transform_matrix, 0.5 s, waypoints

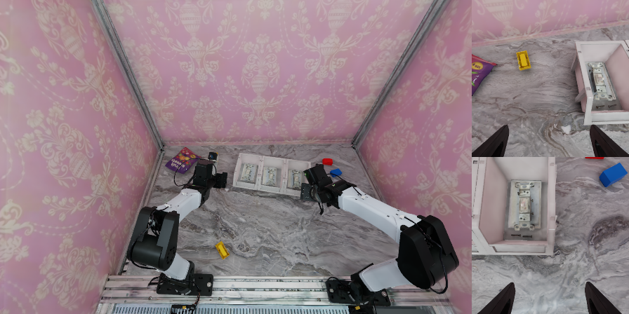R 339 -192 126, 54 -10 -84, -14 -99 3, 69. L 418 228 140, 80 -14 -59, -18 -98 0, 80. Camera -134 88 897, 65 5 -76, 5 -100 -3
right matrix: 0.832 -0.140 0.538 0.339 -0.103 -0.990 -0.099 -0.192 0.546 0.027 -0.837 0.126; gripper: 0.069
left matrix: 0.577 -0.175 0.797 0.418 -0.103 -0.984 -0.142 0.228 0.810 0.000 -0.586 0.140; gripper: 0.080

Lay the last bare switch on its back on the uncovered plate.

right matrix: 0.822 -0.156 0.548 0.330 -0.123 -0.988 -0.097 -0.198 0.556 0.013 -0.831 0.131; gripper: 0.070
left matrix: 0.579 -0.174 0.797 0.418 -0.102 -0.985 -0.140 0.228 0.809 0.000 -0.588 0.140
